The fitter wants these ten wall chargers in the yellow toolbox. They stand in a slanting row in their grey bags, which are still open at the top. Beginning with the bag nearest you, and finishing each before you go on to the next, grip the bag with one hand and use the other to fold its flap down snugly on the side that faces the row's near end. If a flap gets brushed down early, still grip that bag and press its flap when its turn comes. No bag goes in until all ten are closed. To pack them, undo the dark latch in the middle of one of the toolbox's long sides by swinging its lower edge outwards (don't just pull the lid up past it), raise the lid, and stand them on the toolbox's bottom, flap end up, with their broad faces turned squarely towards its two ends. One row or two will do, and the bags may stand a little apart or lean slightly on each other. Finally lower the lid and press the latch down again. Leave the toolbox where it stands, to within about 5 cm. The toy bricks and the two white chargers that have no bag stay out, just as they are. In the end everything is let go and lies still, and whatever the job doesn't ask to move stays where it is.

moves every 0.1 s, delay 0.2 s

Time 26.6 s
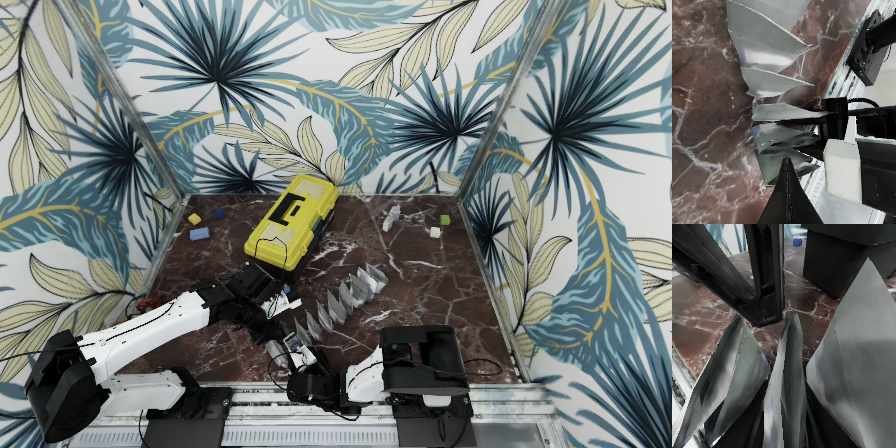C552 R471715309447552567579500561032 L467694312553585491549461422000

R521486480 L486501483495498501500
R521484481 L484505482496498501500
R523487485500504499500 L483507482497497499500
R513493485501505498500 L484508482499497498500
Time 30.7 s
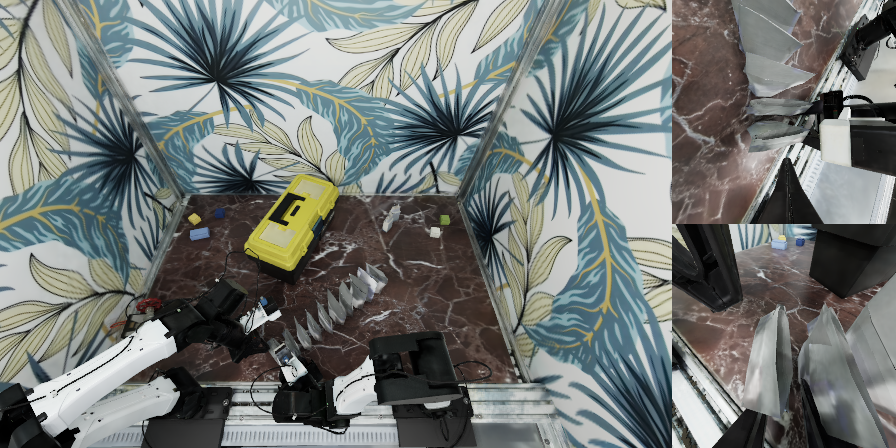C552 R466715304450552570580497560032 L458694304557582494551459424000

R493499495497497503500
R493499495497497503500
R494499496497498502500
R494499496497498502500
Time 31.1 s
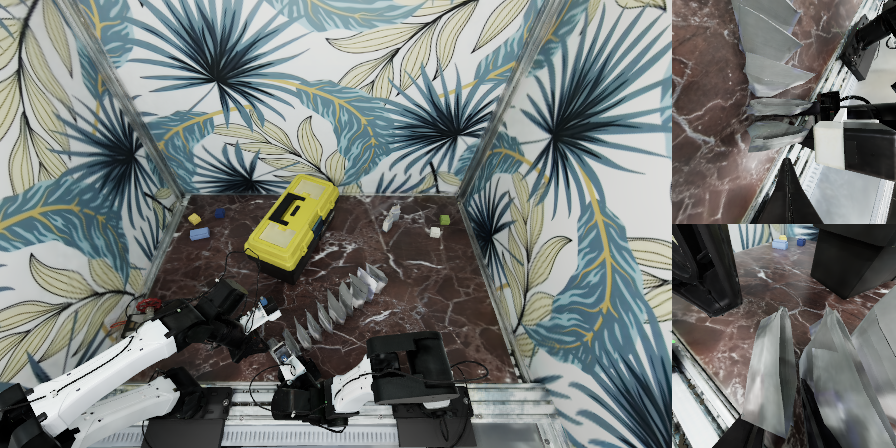C552 R465715304450552569580497560032 L458694304557582494551459424000

R495499497498498502500
R497499498
R498499499
hold
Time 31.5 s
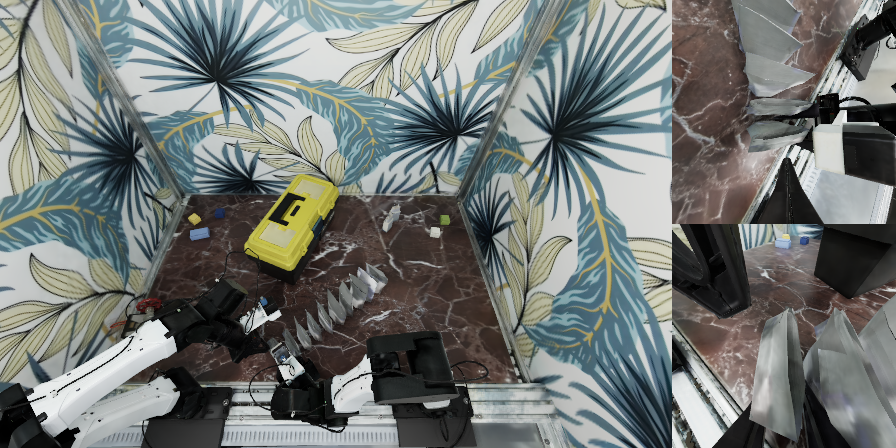C552 R464715303448553567579499561032 L458694304557582494551459424000

hold
hold
R501501500500500500475 L500503501499500502500
R501501500500500500475 L500506502498501503500
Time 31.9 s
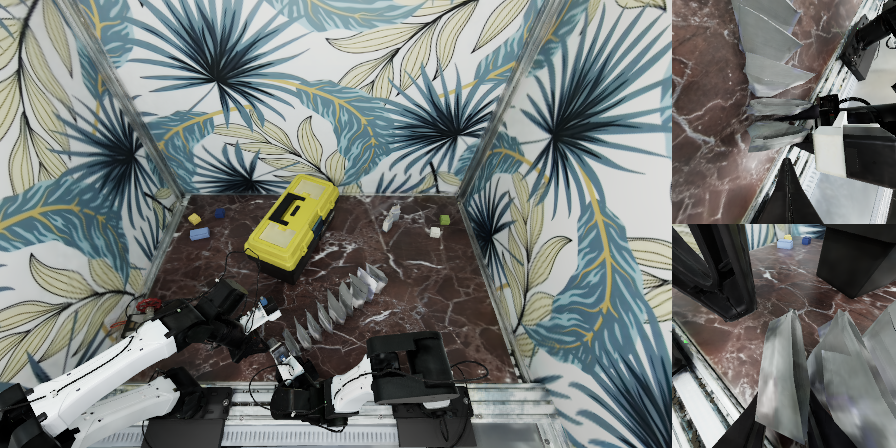C552 R463715303447552567578500562032 L458694304557582494551459424000

R501501500500500500487 L500507502498501504500
R501501500500500500487 L500505502499501503500
R501501500500500500487 L500502503
L501499502
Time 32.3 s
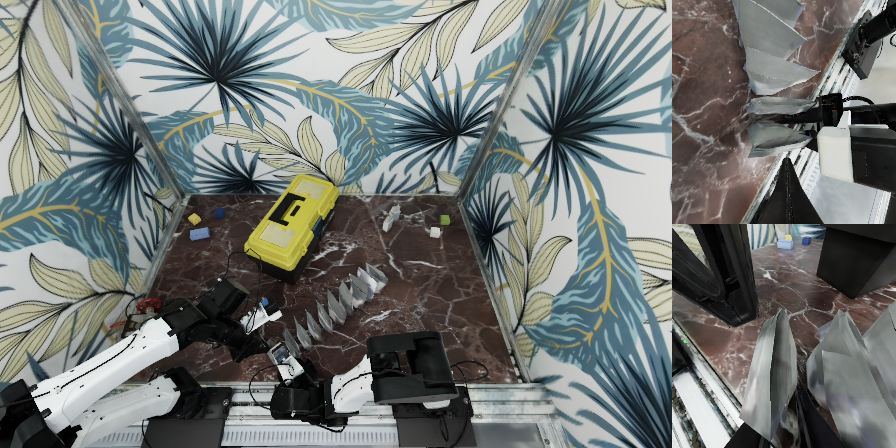C552 R463715303447552567578500562022 L458696304555583493552459425000

L501498502
L501498502
L501498502
L502498502
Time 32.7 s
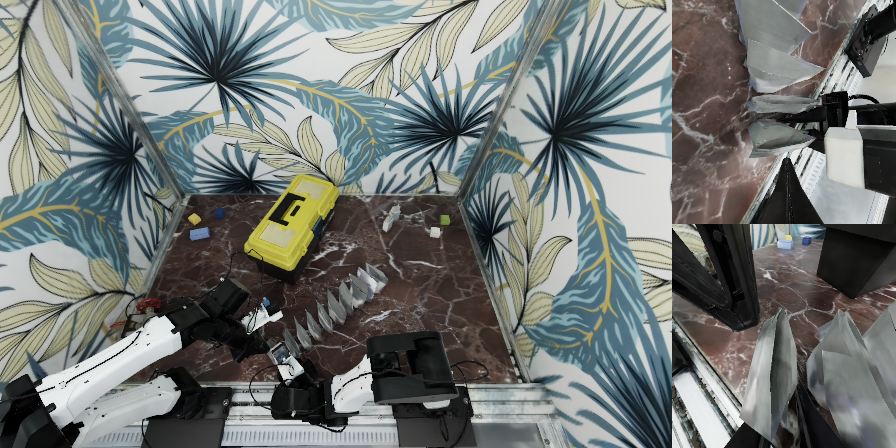C552 R463715303447552567578500562022 L458696304554584492552459425000

L502498502
L502498502
L502497502
L501497502
hold
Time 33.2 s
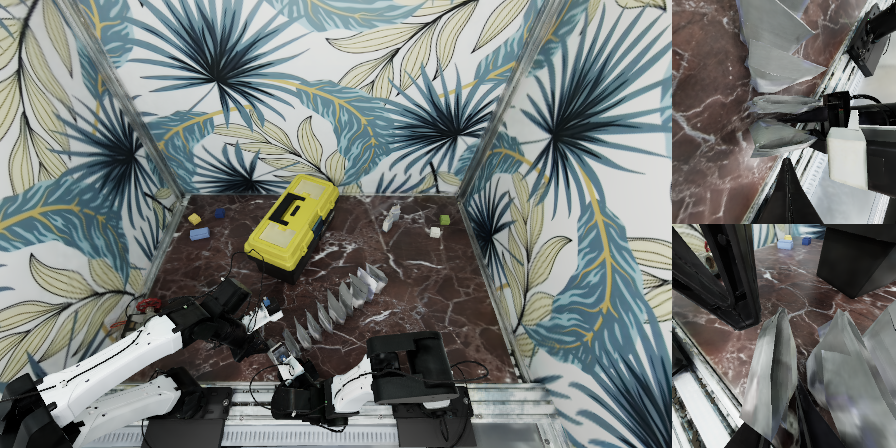C552 R463715303447552567578501562022 L458696305554584492552460425000

hold
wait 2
L500506500498502502500
L500510500496503503500
L500509500496503503500
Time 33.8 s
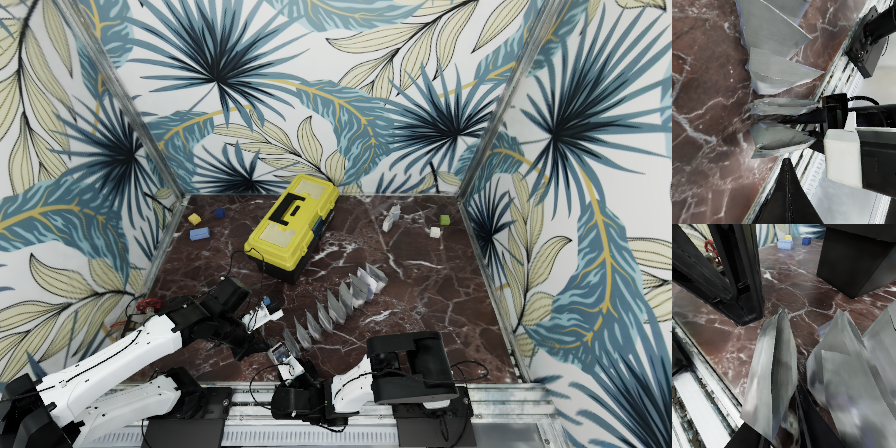C552 R463715303447552567578501562021 L458696305554584493552460424000

L501508500497503503500
L501506501497502502500
L502506502497503503500
L501506501498502502500
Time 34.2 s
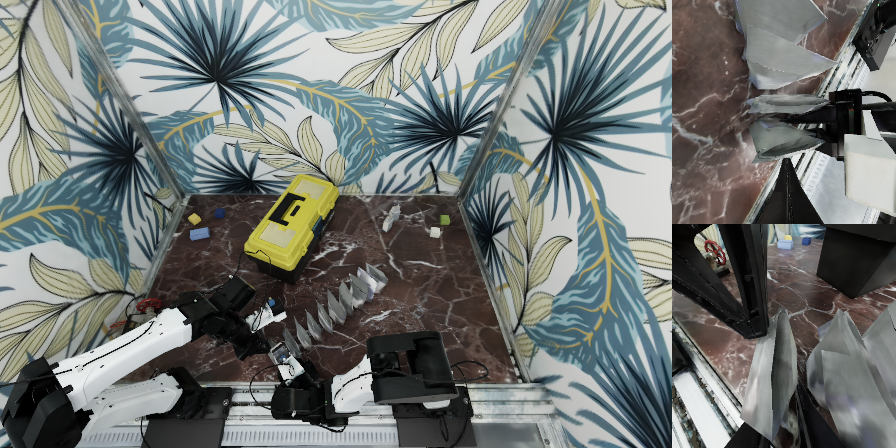C552 R463715303447552567578501562021 L458699305550586487551459425000

L501504500498502502500
L500503499
R499500499 L500503500
R498500497 L500503500
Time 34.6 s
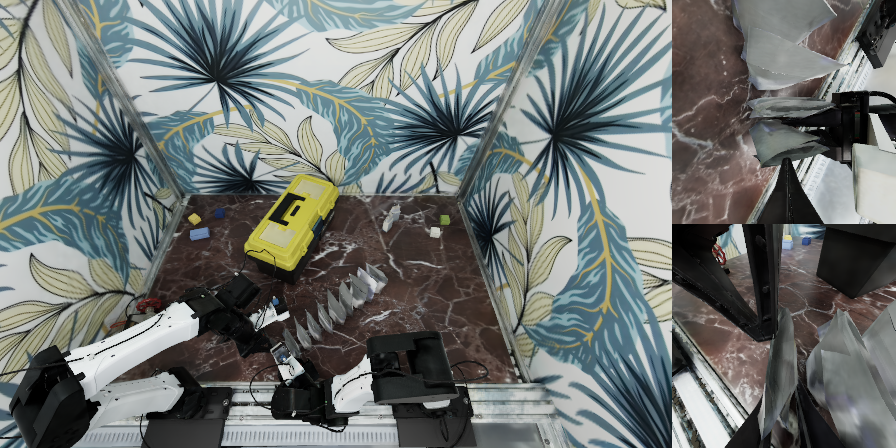C552 R463715303447552567578500562021 L459701306547587485551459425000

R498500498
R498500499
R498500499
R498500499
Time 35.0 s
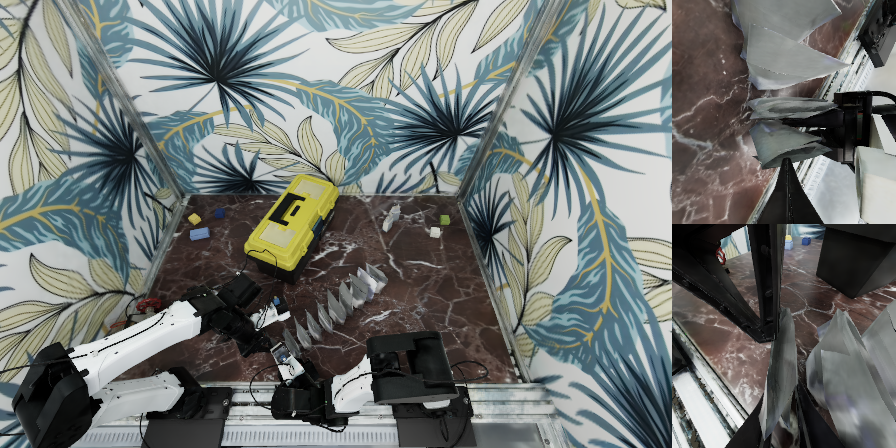C552 R463715303447552567578500562021 L459701306547587484551458425000

R498500499
R498500499
R498500499
R498500499
R498500499
hold
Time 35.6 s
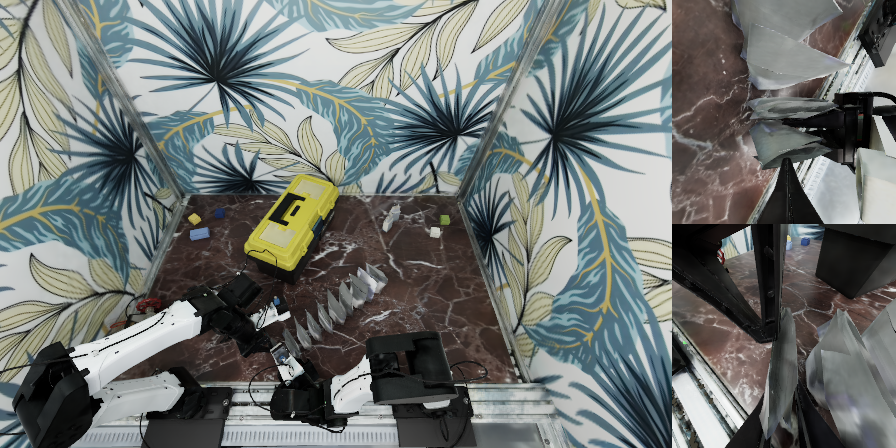C552 R463715303448552567579499561021 L459701306547587484551458425000

hold
hold
hold
R498500499500500500514 L498497498501499499500
R498500499500500500513 L496493495503498497500
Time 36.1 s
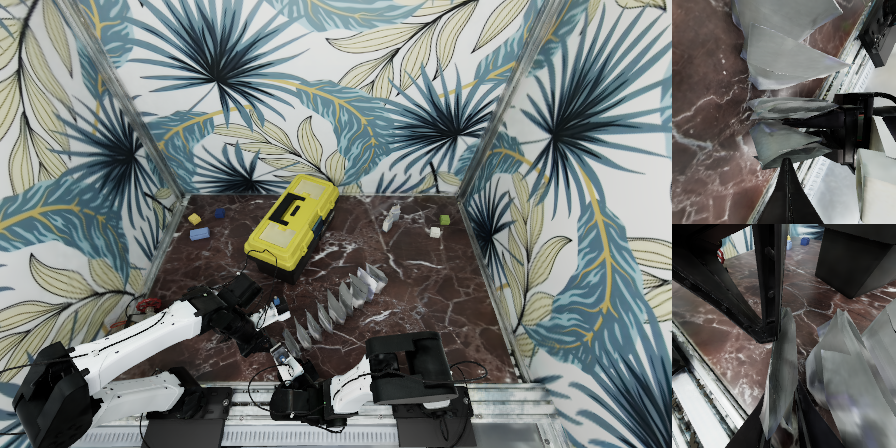C552 R463715303448552568579499561021 L459701306547587484551458425000

R498500499499500500510 L495483494506495493500
R500497500 L495475493508493490500
R506494496 L498476496506493492500
R511491493 L500482497502494495500
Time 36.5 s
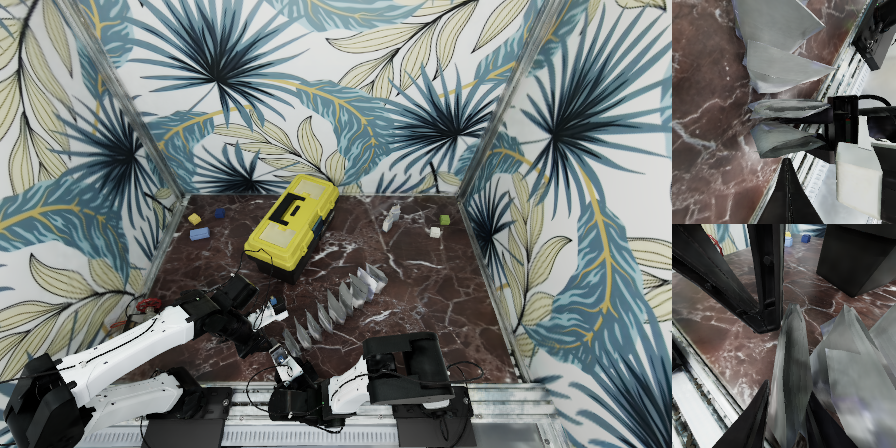C552 R463716303449553567579498562033 L459698306552585490550461423000

R518487485 L505491501496497500500
R524484479 L510493506494499502500
R525484479 L514495511496498501500
R526485484502502501500 L514498510499498499500
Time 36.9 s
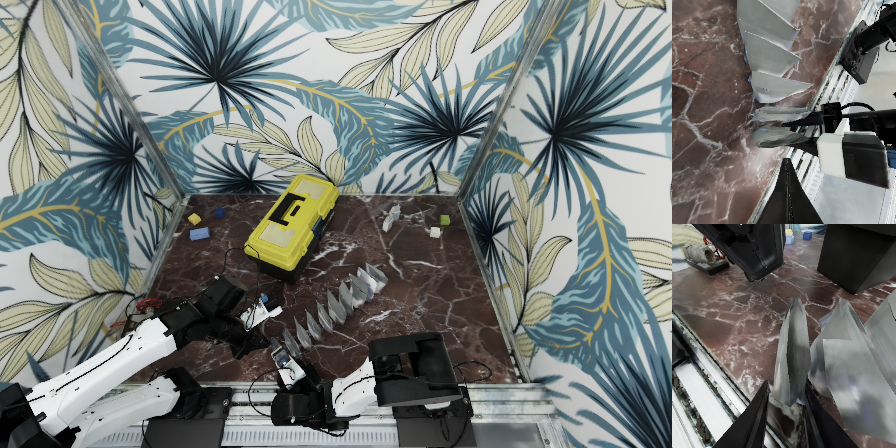C552 R466714298447554565578500563033 L460692308557582497551462423000

R531490500503504500500 L511499507500499499500
R534493512503504500500 L510499507499500499500
R530495517503504500500 L508500505
R522496518503503501500 L506499503499500500500
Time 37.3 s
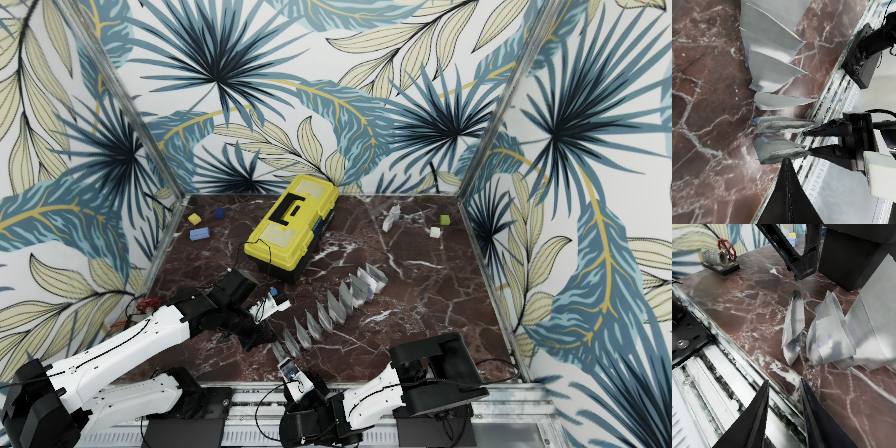C552 R473711294446554565577500564033 L463693310555583494552460424000

R515497518502502501500 L505498501499501500500
R513497518502502501500 L504498500
R507495511 L504498500
R500496506 L503497499
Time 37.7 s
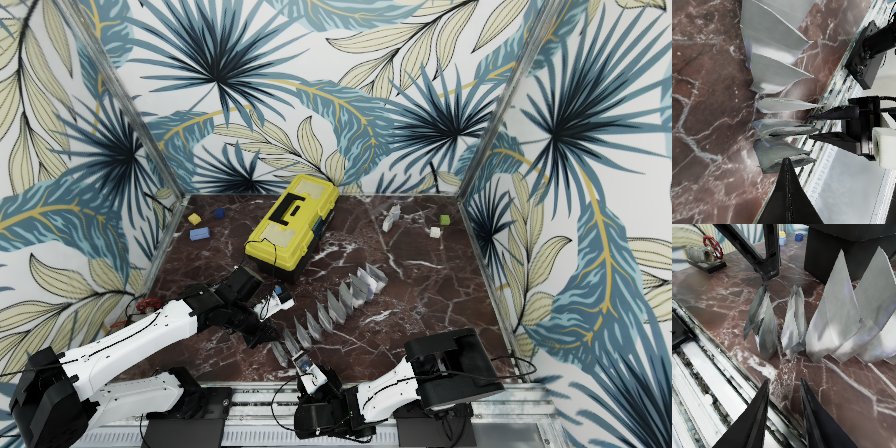C552 R478712298449554566579499562033 L464695311554584493552460425000

R496498505 L503496499
R495500506 L502496499
R495503506 L502496499
R494504505 L502496499
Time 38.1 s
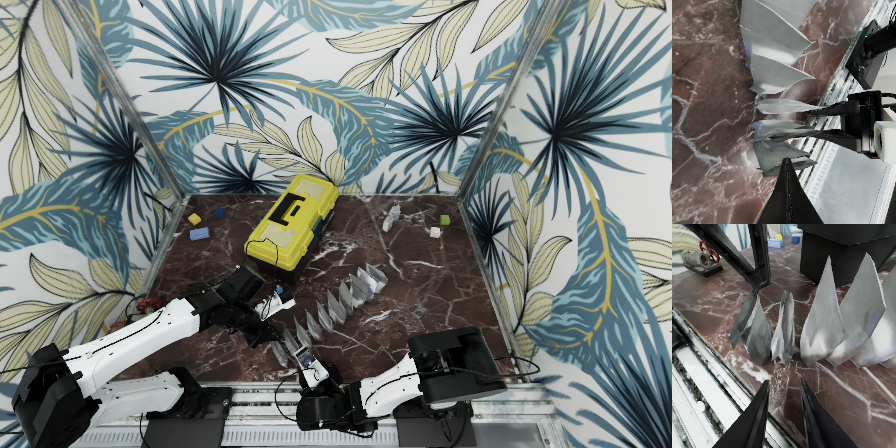C552 R479711300448553567579500561033 L465695312554584492552460425000

R494502504 L502496499
R495498502 L501497499
R495496501 L500498498
R496496501 L499499498
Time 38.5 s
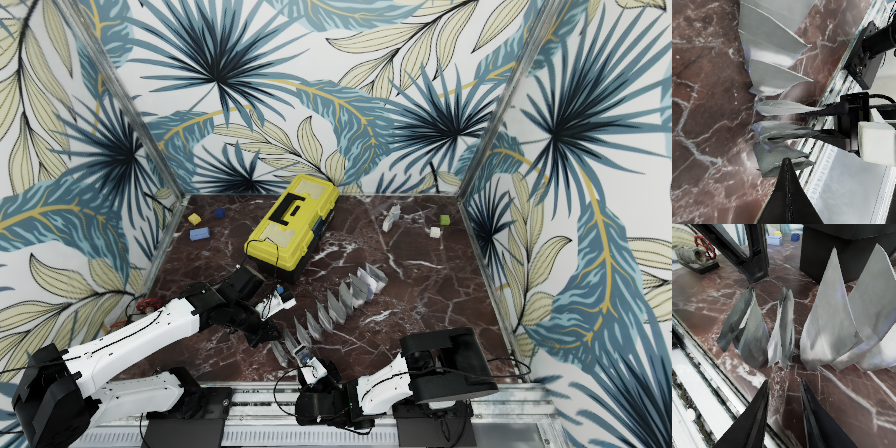C552 R478714302449554567579499561033 L465694312554584493552460424000

R496496501 L499500498
R497496501 L499500498
R498497501
R498498501
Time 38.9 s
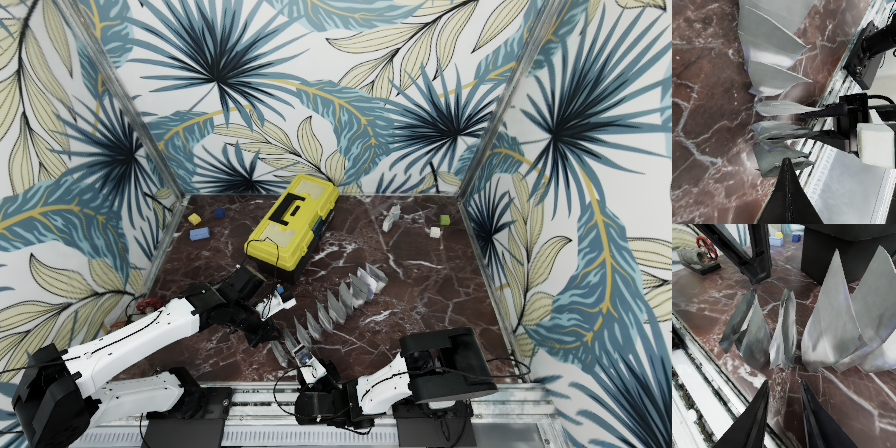C552 R477713302448554567579499561033 L465694312554584493551460424000

R499498501
hold
hold
hold
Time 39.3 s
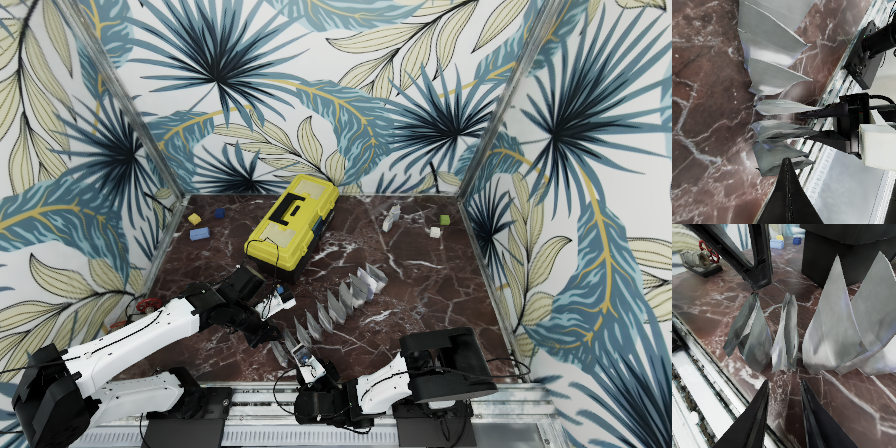C552 R477713302448553567579500562033 L465694311554584492552460424000

hold
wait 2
R496502506
R492504510
R489506512
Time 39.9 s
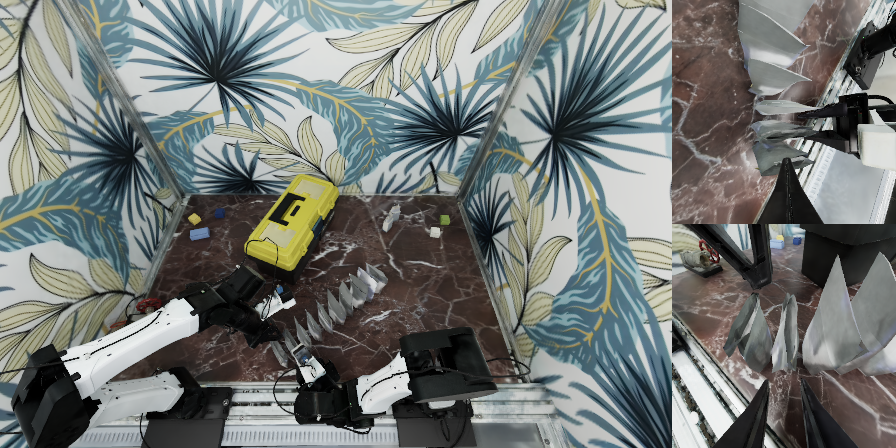C552 R477713302448553567579500562033 L465694311554584493552460424000

R489506508
R489504505
R490503503
R491503503
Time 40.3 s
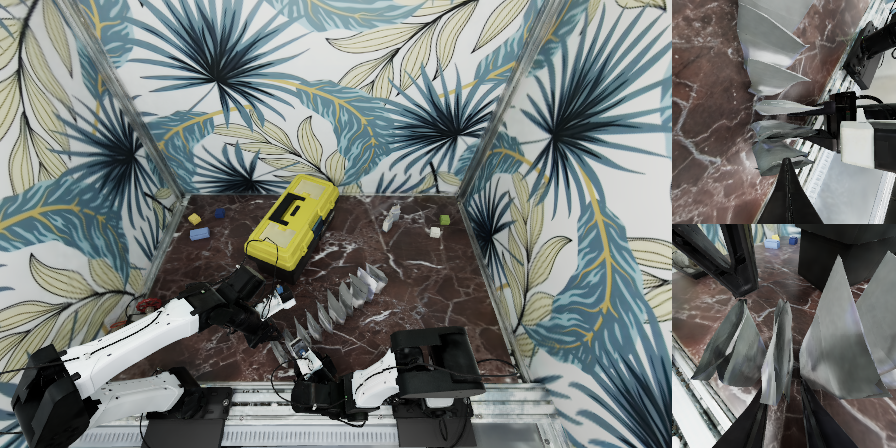C552 R475714306449553568580499560033 L465694311554584492551460424000

R492504504
R492504504
R492503503
R494503500
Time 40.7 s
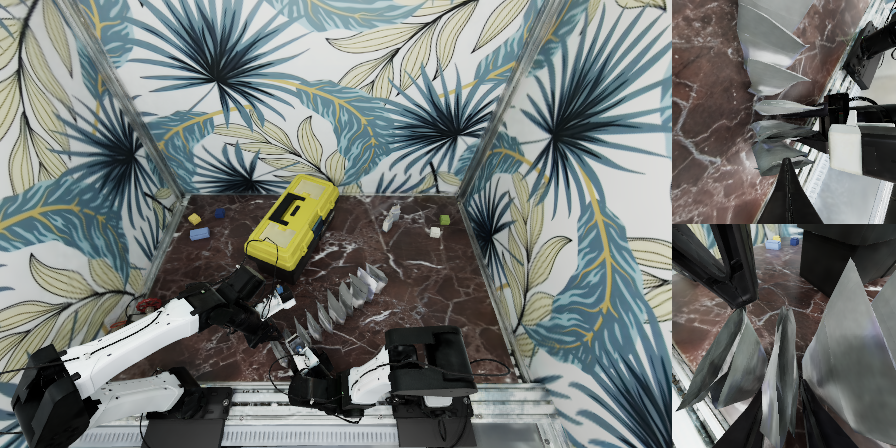C552 R472715309449552568580499560033 L465694311554584492551460424000

R496502499
R498503498
R499503498
R499503498
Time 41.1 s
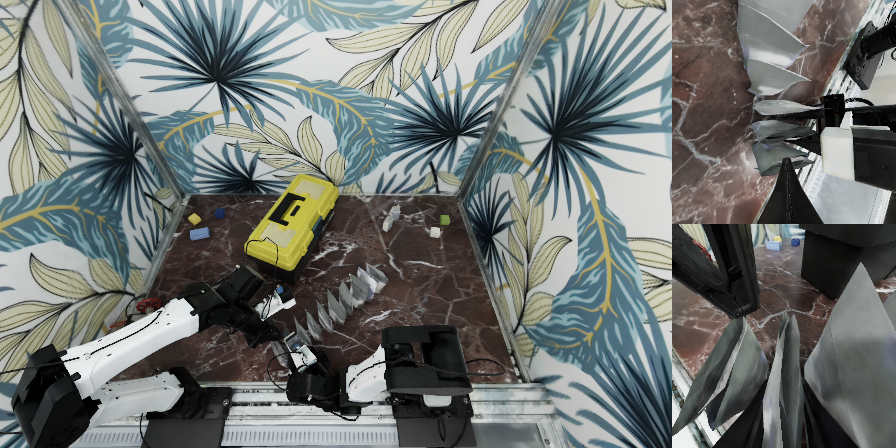C552 R471715309448552568579500561033 L465694311554584492551460424000

R499503498
R500503499
hold
hold
hold
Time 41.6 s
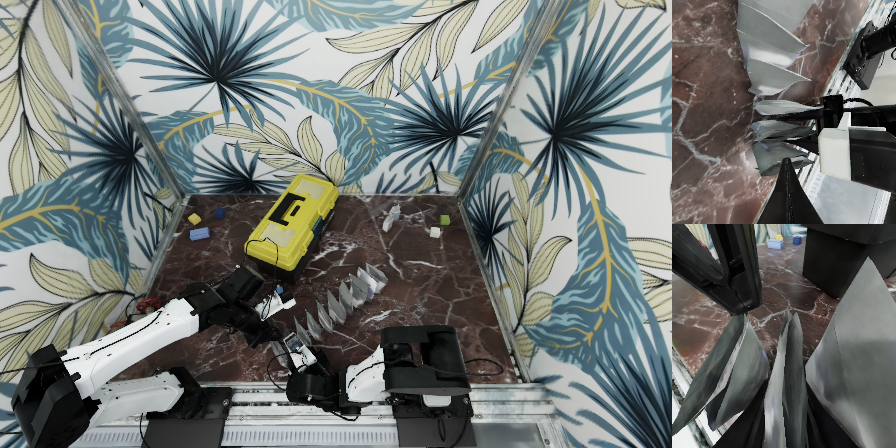C552 R471715309448553567579500561033 L465694311554584492551460424000

hold
hold
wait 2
R501501500501500500475 L501502500499501501500
R501501500501500500475 L501505501498501502500
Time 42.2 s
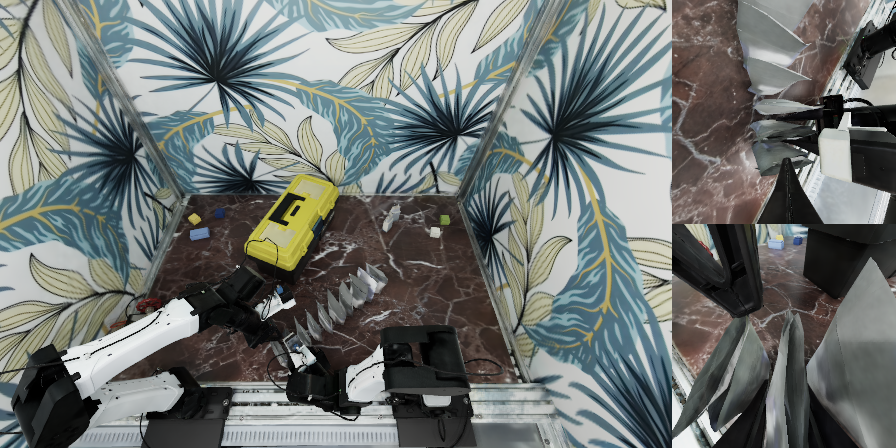C552 R471715309448553567579500562033 L465694311554584492552460424000

R501501500500500500487 L501508501497502503500
R502501500500500499487 L501508501497502503500
R502501500500500499487 L501504501
L502500502
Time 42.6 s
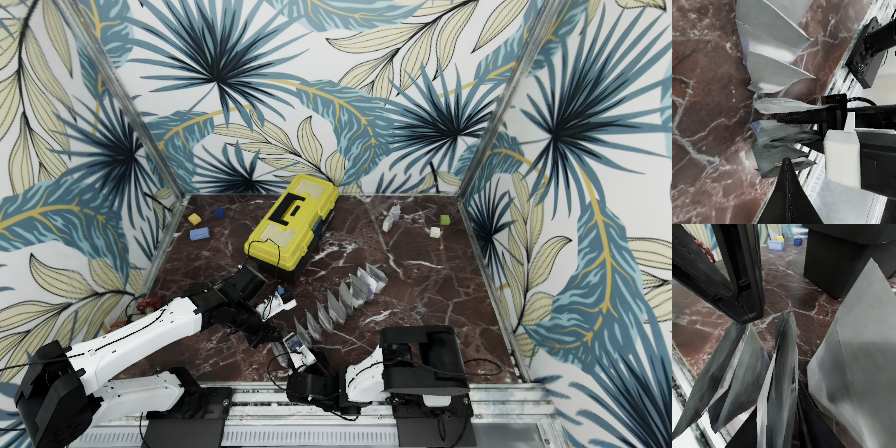C552 R470715309447552567579500562021 L465696311552585490553459426000

L502498502
L502498502
L502498502
L502498502
L502497502
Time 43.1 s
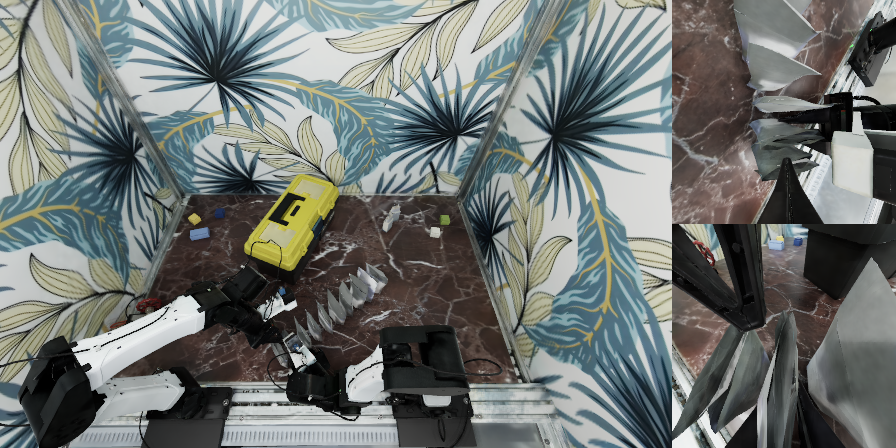C552 R470715309447552567579500562021 L465697311551585489552459426000

L501498501
hold
hold
hold
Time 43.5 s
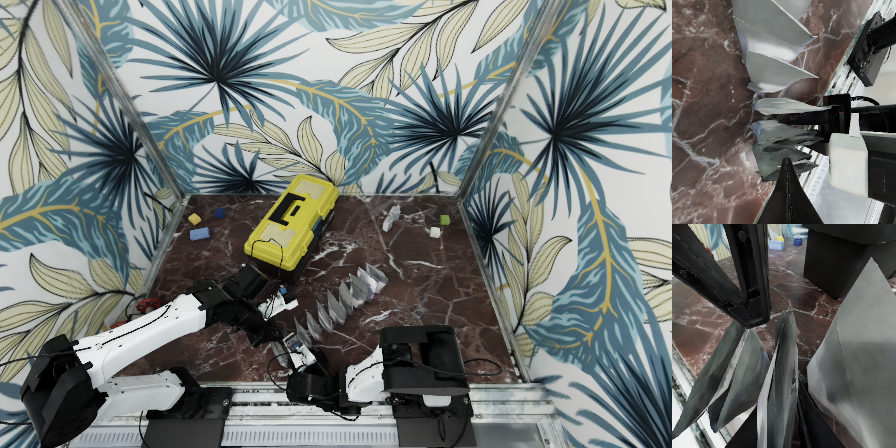C552 R470715309447552567579500562021 L465696311552585489551459425000

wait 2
L501504500499500501500
L501508500498501503500
L501508500498501503500
L502507501499502502500
L502506502500502502500
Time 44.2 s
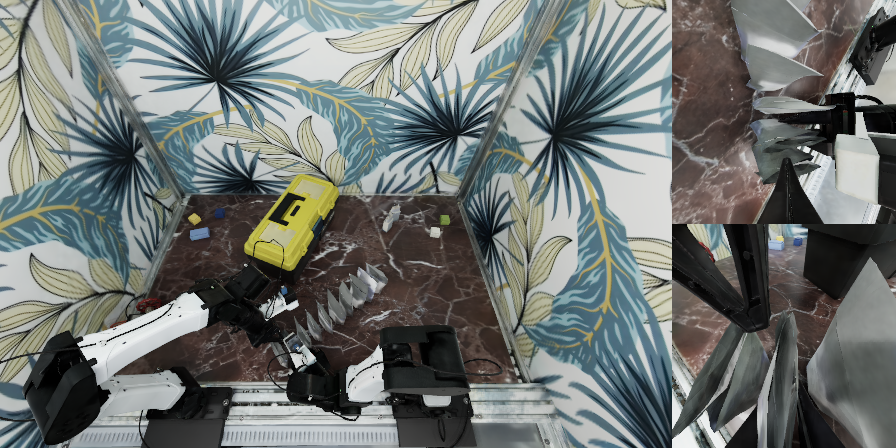C552 R471715309447552567579500562021 L465698311549586486552458426000

L503505502500502502500
L504505503500502502500
L504503504
L504503504501502501500
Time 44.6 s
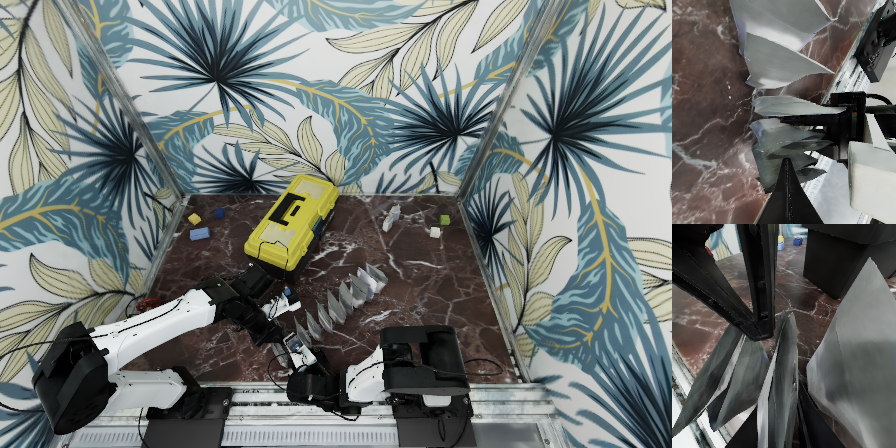C552 R471715309447552567579500562021 L466700311548586484552458426000

L503502503
L503501502
L502500502
L502500502
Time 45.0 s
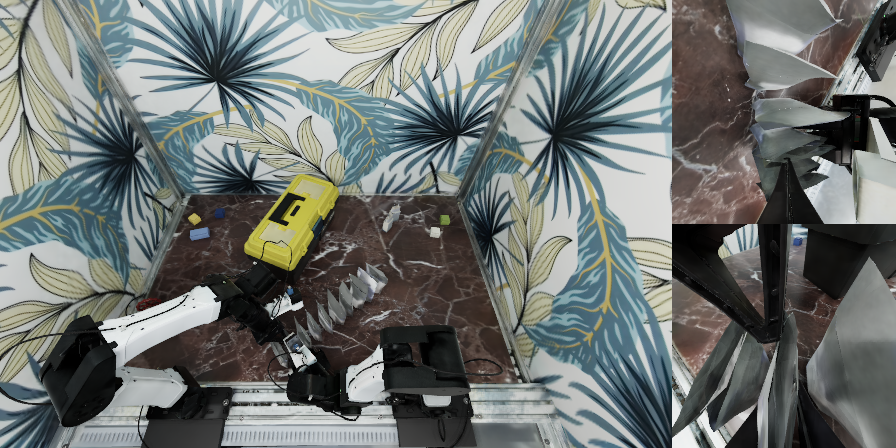C552 R471715309447552567579500562021 L467701312547587483552458426000

L501500502
L501500502
L501500502
L501500502
L501500502
L501500502
L501500502
L501500502
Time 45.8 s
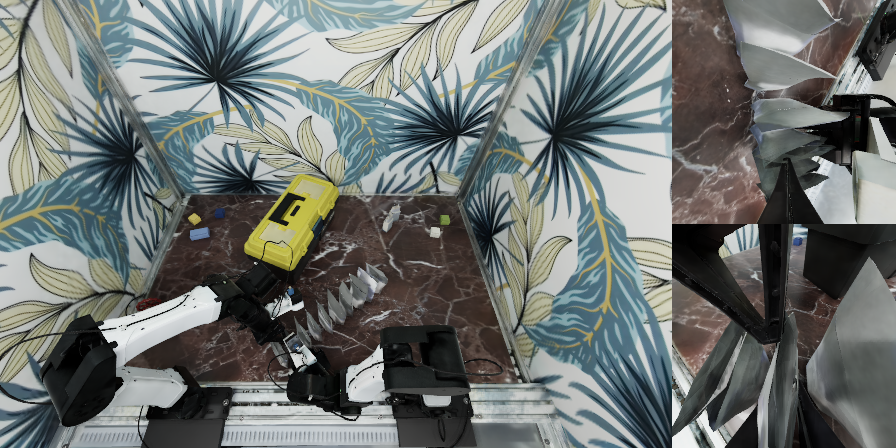C552 R471715309447552567579500562021 L467701312546587483551458425000

L501500502
R498500499 L498497500502499498500
R497500498 L495493497503498497500
R496500497 L494487496505496495500
R495500496 L492482494506495493500
R496500498500500500514 L492481494504493493500
R497500499500500500512 L492481494503492494500
R497499499500500501510 L498482498501493496500
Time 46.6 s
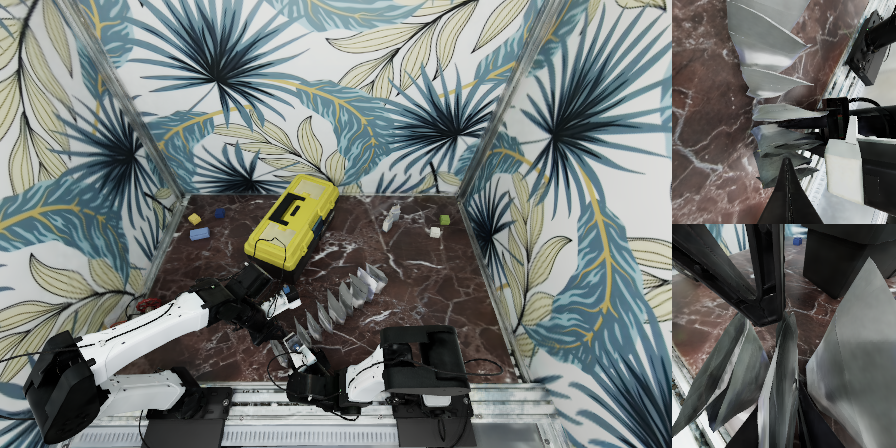C552 R471715309448553567579500561022 L467695312553584491548461422000

R493496498500500503500 L503482502500493497500
R498493495500500504500 L513485511498494498500
R503491491500500505500 L523484518499495498500
R502490491500500506500 L519491516498496500500
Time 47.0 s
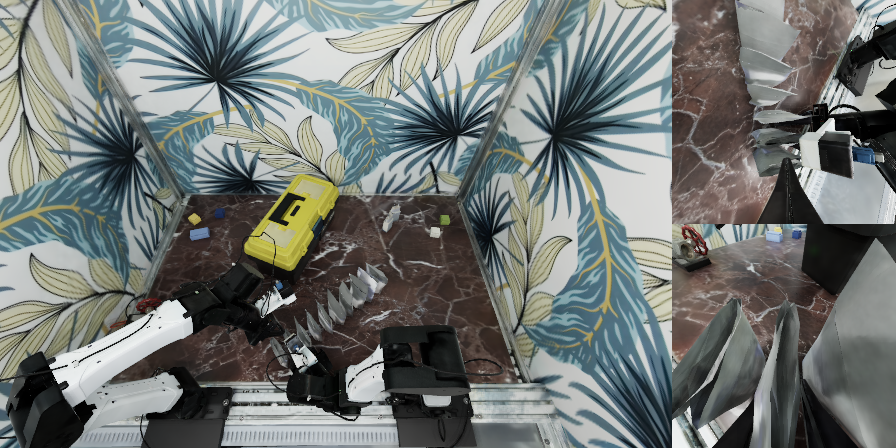C552 R472717309450555567579496561032 L468688313559581498549462422000

R505483486500501507500 L520496518497497501500
R507479482500502508500 L521498521497497502500
R511477478500502507500 L523501522497498503500
R512479480500503507500 L521504520497499503500
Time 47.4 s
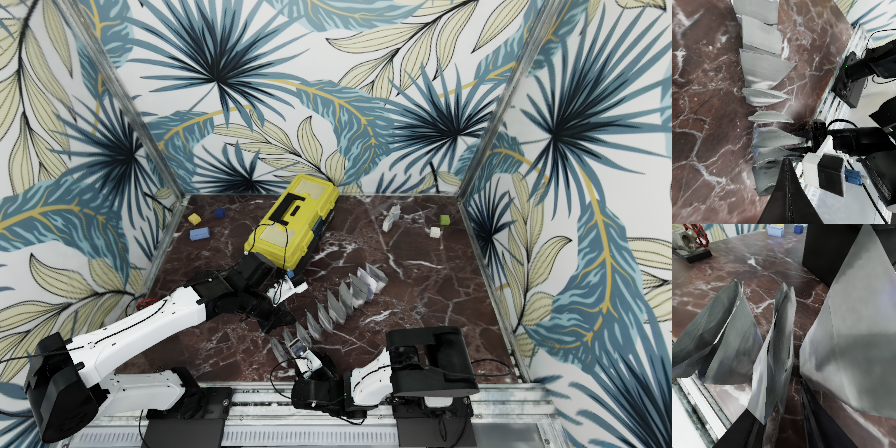C552 R476717306450556566577495563032 L476684319560580498550461423000

R519484496501504505500 L513506513497499503500
R523489508501504505500 L508506508497499502500
R522491514501504504500 L503505504497498502500
R512491515500503505500 L499506500497499502500
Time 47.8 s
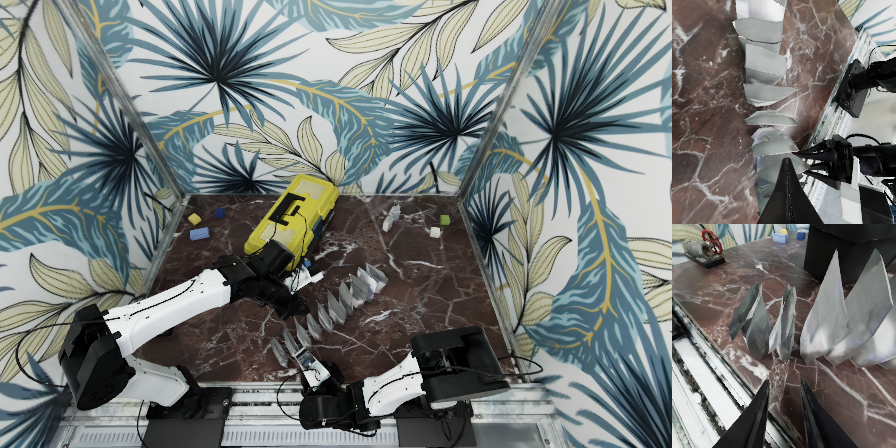C552 R483713300448555565577496564032 L484686326557582496550461423000

R504492514500502506500 L497507498497499502500
R501494512500501506500 L495509496497499502500
R495492506500499506500 L495508496497499502500
R487490503500499508500 L495508496497499502500
